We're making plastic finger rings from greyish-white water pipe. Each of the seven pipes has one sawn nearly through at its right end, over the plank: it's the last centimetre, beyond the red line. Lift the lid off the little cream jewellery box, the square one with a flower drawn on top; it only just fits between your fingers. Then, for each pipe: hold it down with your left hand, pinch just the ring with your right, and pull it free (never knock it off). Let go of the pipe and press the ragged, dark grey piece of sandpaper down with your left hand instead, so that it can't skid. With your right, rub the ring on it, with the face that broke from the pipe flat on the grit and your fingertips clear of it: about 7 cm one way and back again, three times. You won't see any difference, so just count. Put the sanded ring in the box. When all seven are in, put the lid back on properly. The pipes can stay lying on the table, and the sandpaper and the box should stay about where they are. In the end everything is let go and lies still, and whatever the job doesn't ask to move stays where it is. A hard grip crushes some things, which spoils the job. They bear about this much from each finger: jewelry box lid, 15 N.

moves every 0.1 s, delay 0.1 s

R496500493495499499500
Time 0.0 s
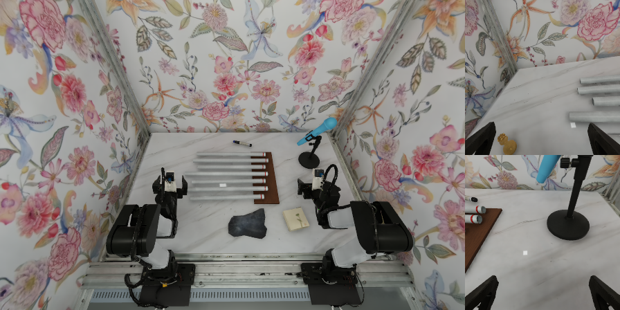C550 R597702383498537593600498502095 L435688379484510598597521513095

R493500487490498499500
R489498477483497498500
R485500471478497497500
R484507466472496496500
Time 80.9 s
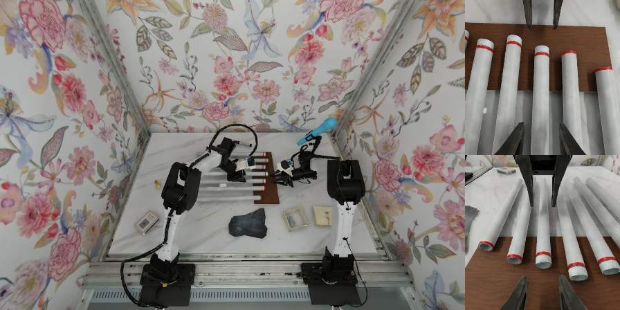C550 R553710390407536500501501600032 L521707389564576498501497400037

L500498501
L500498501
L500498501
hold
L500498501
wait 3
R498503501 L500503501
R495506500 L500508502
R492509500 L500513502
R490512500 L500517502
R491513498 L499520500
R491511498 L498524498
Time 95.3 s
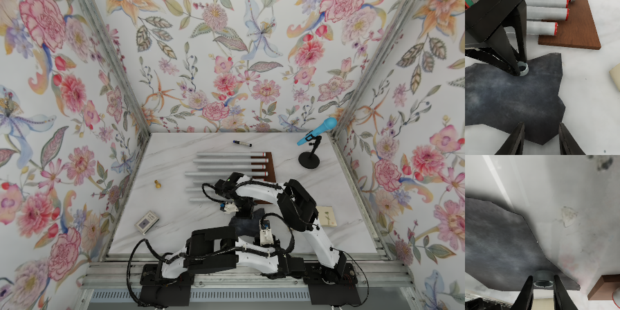C550 R526717344535593493519500598020 L535713324496558581600497508036

R489504485500494501490 L491522500500500505500
R483504476500491501490 L492517500500500505500
R477504467498490502490 L492516500500500505500
R473505458496489503490 L492516500500500505500
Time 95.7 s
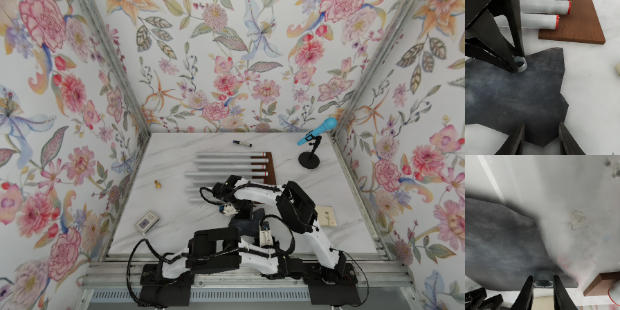C550 R525717343539592500513495599020 L535715324496558581600497508036

R471505454495489504490 L491516500500500505500
R474505455494490505490 L492513500500500505500
R475505455493491505490 L492511500500500504500
R487505478493499505490 L492511500499500504500
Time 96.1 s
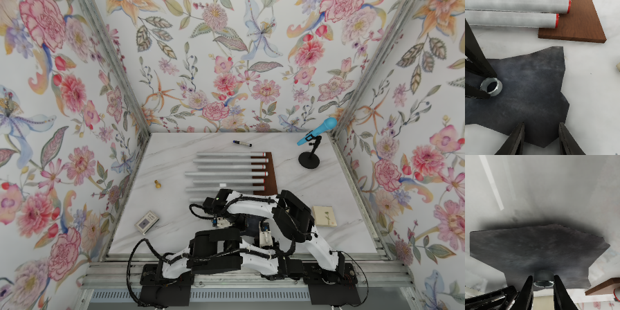C550 R519717333540591508498492600020 L535716324496557582600497507036

R497505499492507506490 L492511500498499504500
R501505507493510506490 L492511500497499504500
R506505515493512505490 L492511500497499504500
R511504524497512504490 L492511500496499504500
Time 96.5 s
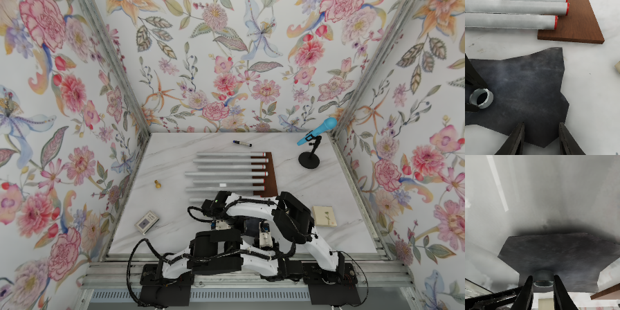C550 R518717331537593502500498600020 L535716324496555583600497506036

R517504534499513502490 L492511500496499504500
R523504542502514500490 L492511500496499504500
R529504546503514499490 L492511500496499504500
R531504546504513497490 L492511500496499504500
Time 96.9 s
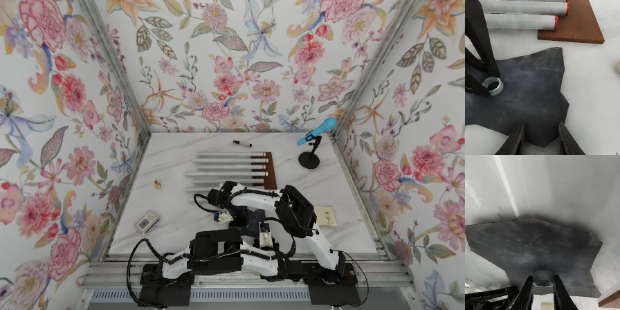C550 R521717336533594492513503599020 L535716324496555583600497506036

R514504520504503497490 L492511500496499504500
R500500500500500500490 L500500500500500500500
hold
hold
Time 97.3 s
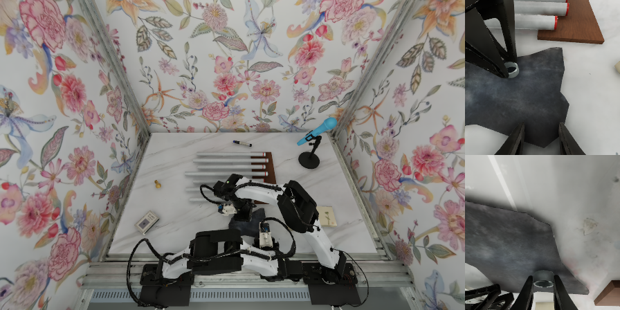C550 R524717341532594491519503598020 L535716324496555583600497506036

hold
R509503512501503499490 L495507500498499502500
R518507522503505497490 L491513500496499504500
R507507509503500497490 L491513500496499504500
R498507496503495497490 L491512500496499504500
R497507495504494497490 L491512501496499504500
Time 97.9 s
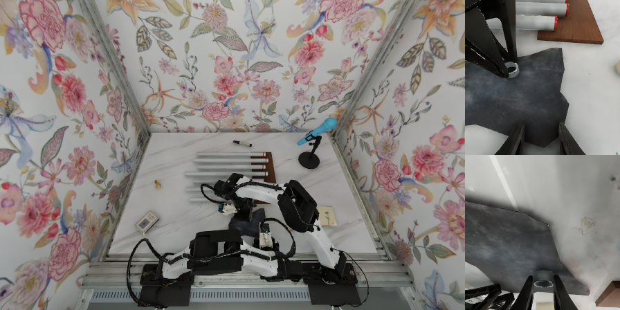C550 R524717341531595490520504598020 L535716324496555584600497506036

R492506487504491497490 L491512501496499504500
R486506478502490498490 L491512500496499504500
R481506469500488500490 L491512501496498504500
R478506461497488501490 L491512501495498504500
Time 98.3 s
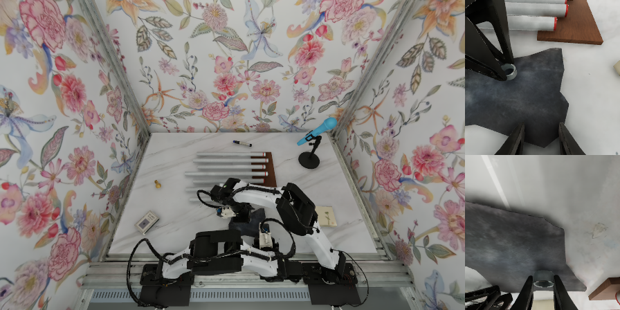C550 R523717340536593499511496599020 L535716324497554584600497506036

R477506458496488502490 L491512501495498505500
R477507456495489502490 L491512500495498505500
R489507479494498503490 L491512500495498505500
R501507502494507503490 L491512501495498505500
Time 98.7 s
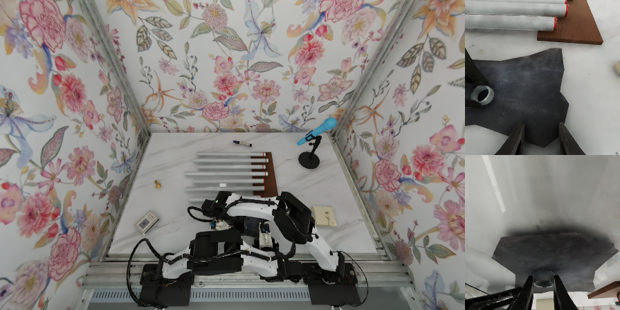C550 R517717331538592507497494600020 L535716324497554584600497506036

R504507510494509503490 L491512501495498505500
R510506519495512503490 L491512500495498505500
R515506529498512501490 L491512501495498505500
R521506537501513500490 L491512500495498505500
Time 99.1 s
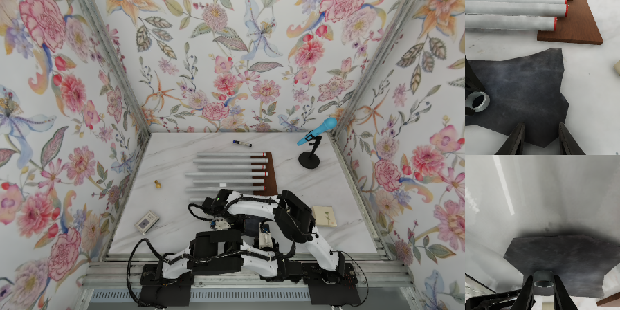C550 R517717330534594497504502600020 L535716324497554584600497506036

R527506544503514498490 L492512500495498505500
R531506546504513497490 L492512501495498505500
R500500500500500500490 L500500500500500500500
R500500500500500500490
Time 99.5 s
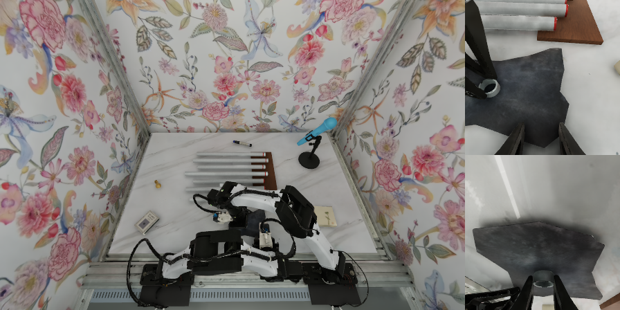C550 R519717335531595492513505599020 L535716324497554584600497506036

R497500494
R497501495
R506503508503501497490 L496507500497499502500
R516506523505504495490 L492512500495498504500
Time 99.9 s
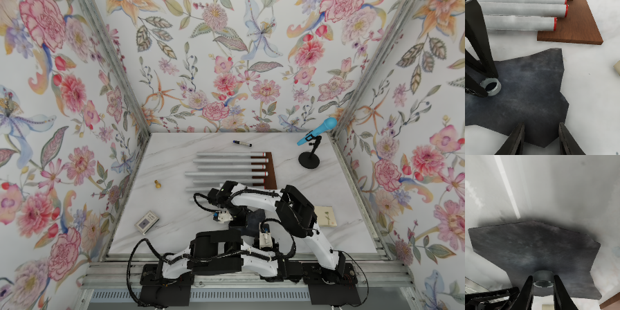C550 R519717335531595493512504599020 L535716324497554584600497506036

R518506524505504495490 L491514500494498504500
R524506532505507495490 L492513500495498504500
R531506540505510495490 L492513500495498504500
R520506526506504494490 L492513500495498504500
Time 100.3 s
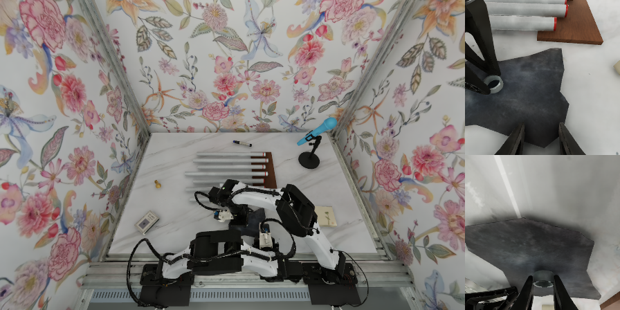C550 R520717337531595491515504599020 L535716324497554584600497506036

R506506505505496494490 L492513500495498504500
R500500500500500500490 L500500500500500500500
R500500500500500500490
hold
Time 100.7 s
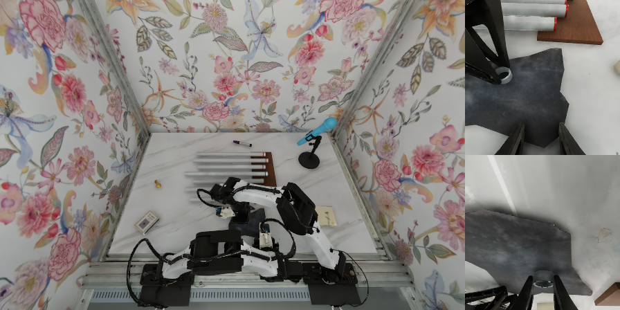C550 R522717339532594494516501599020 L535716324497554584600497506036

hold
R504502504500501499490 L495507500497499502500
R509505509501501498490 L491514500494498504500
R516505519501505498490 L491513500494498504500
R523505527501509498490 L492512500495498504500
R513505514501503498490 L492512500495498504500
R502505499502496496490 L491512500495498504500
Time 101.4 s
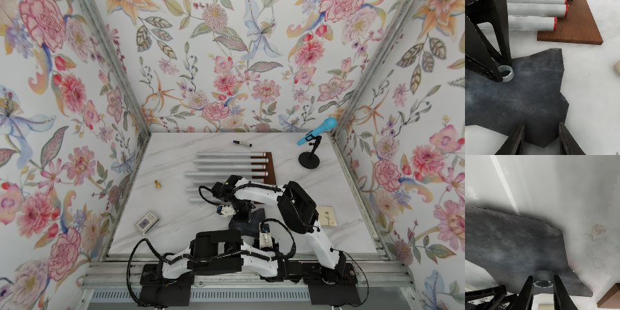C550 R523717340530595490520504598020 L535716324497554584600497506036

R500500500500500500490 L500500500500500500500
R500500500500500500490
hold
hold
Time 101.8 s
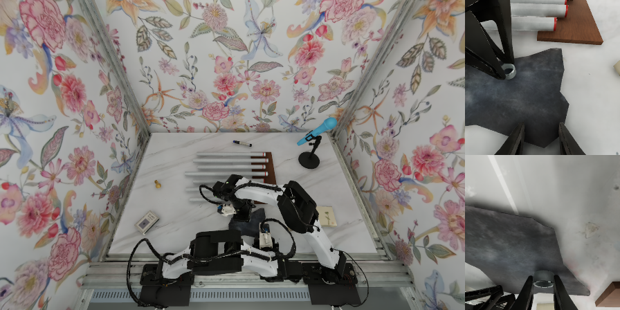C550 R523717341531595491520503598020 L535716324497554584600497506036

R510502511501503499490 L495507500497499502500
R520505522502505496490 L491513500494498504500
R519505522502504496490 L491513500494498504500
R509505508503498496490 L492512500495498504500
R497505491504492496490 L492512500495498504500
R495505488504490495490 L492512500495498504500
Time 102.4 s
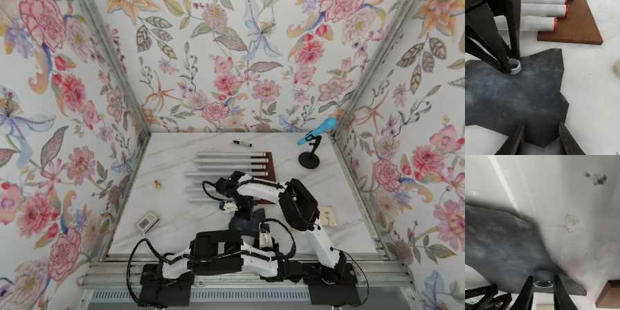C550 R524717343530595489523504597020 L535716324497554584600497506036

R490505481502489496490 L491512500495498504500
R485504473499489499490 L491512500495498504500
R481504466498488499490 L492512500495498504500
R479505461497487500490 L492512500495498504500
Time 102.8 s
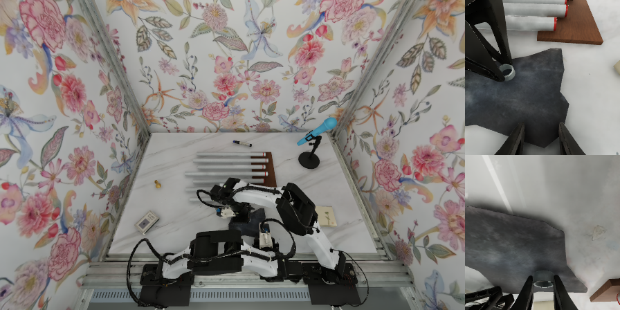C550 R522717339535594498512497599020 L535716324497554584600497506036

R479505459497487501490 L492512500495498504500
R481505459496488501490 L492512500495498504500
R493505482496497501490 L492512500495498504500
R503505504495506502490 L492512500495498504500
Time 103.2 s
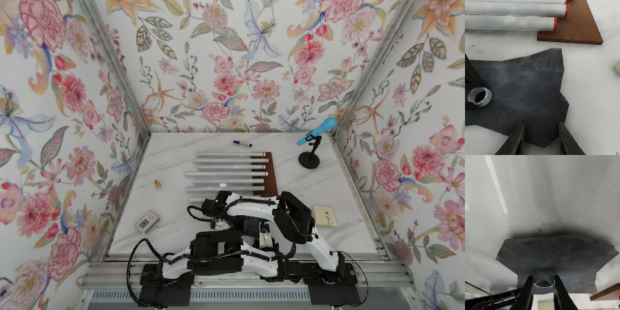C550 R517717330536593505498495600020 L535716324497554584600497506036

R506504511495508502490 L492512500495498504500
R511505519496511502490 L491512500495498504500
R516504528499511500490 L492512500495498504500
R522504536501512499490 L492512500495498504500
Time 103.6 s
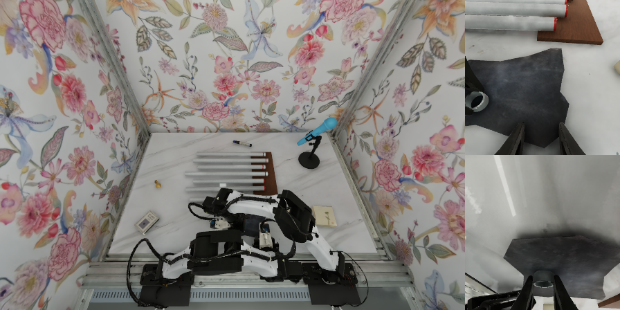C550 R517717330533594496505502600020 L535716324497554584600497506036

R528505544503513498490 L492512500495498504500
R530504543503512497490 L492512500495498504500
R532505542504511496490 L492512500495498504500
R527498533505507495490 L492502501495498504500
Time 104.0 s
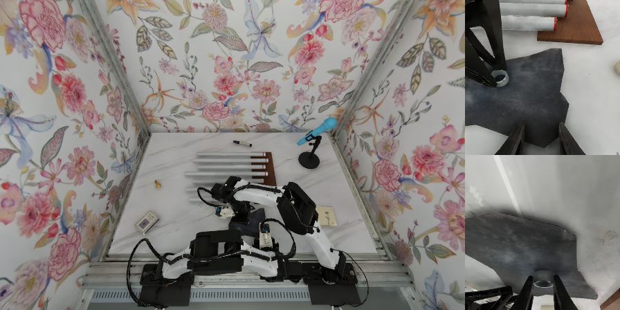C550 R522717339529595489520506598020 L535716324497554584600497506036

R520492523505503494490 L491492502495498504500
R528481518504495500490 L491483502495498504500
R535471515502489506490 L491473502495499504500
R541465514502485511490 L491469497496502504500
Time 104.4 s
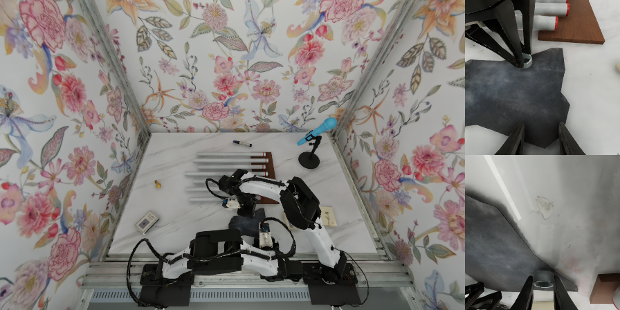C550 R529717346531594489524503597020 L534716324495556583600499507036

R541461519503485514490 L494466491498506502500
R534463520504484516490 L499462486501509499500
R521473514504486513490 L501465488502509498500
R522478509503485513490 L501466486503511498500
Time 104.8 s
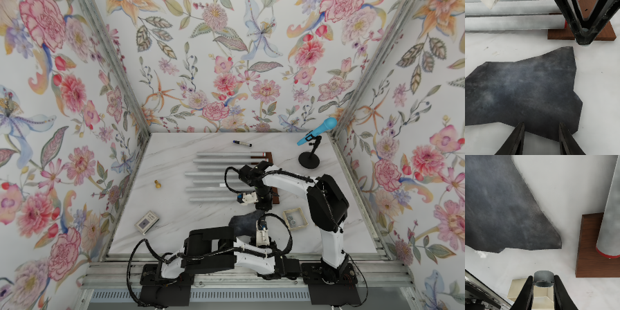C550 R545707350522597492514505599020 L530713322494560580600503505036

R525480504502485514490 L498467486503512498500
R532477502502484515490 L497466485503514497500
R524477504503487513490 L503467488503512495500
R522482500504486514490 L502467490502513494500
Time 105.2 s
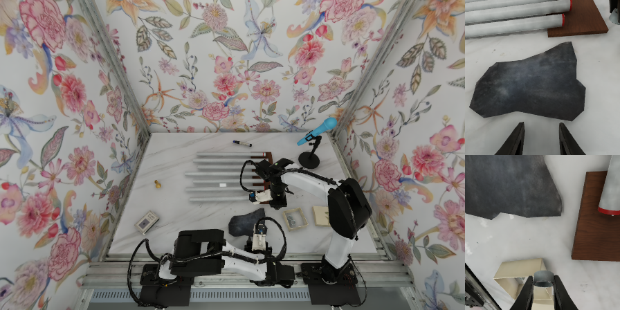C550 R554704350515599493504507600020 L526711318499560580600507496036

R525489495503485514490 L499469491502513494500
R529492490502485514490 L495469491503514494500
R524489495503487513490 L501469491503513493500
R515491497504487513490 L503471493503511493500
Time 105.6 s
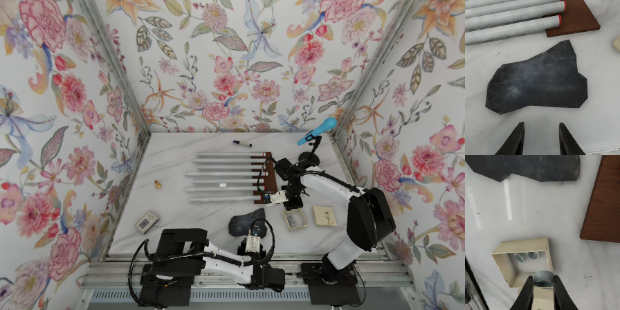C550 R567702348504600493494507600020 L521707315509561579599507484036

R510495496504487512490 L504474496503509494500
R510498495503489510490 L503476497503508494500
R507496497504491509490 L504476497503507494500
R504495499504492508490 L505476497503506494500
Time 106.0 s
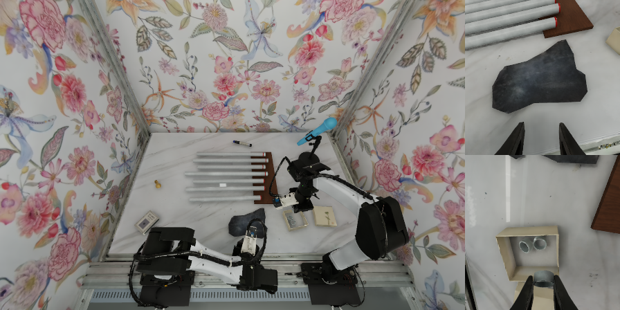C550 R573702345497600493485507599020 L519705314514561578597506477036

R503495500504493508490 L506477497502506493500
R503495499504494507490 L506477498502505493500
R504495499504495506490 L505477498502505493500
R503494499504495506490 L506477498503505493500
